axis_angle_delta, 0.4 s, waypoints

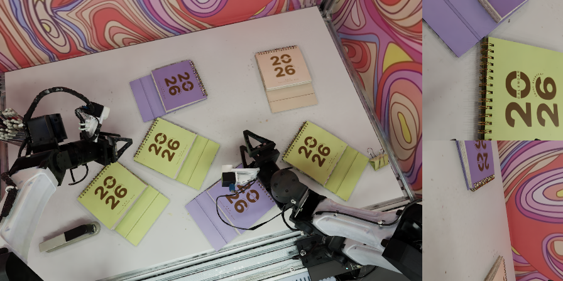R 313 -137 105, 93 25 -26, 30 -14 94, 64. L 408 183 88, 30 -67 -68, -56 -70 44, 49. Camera 142 4 790, 28 -7 -96, -25 -97 0

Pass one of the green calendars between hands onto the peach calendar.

right position: -1.2 1.2 2.0; rotation: 0.05 -0.89 0.45 8.7; gripper: 6.3
left gripper: 4.9
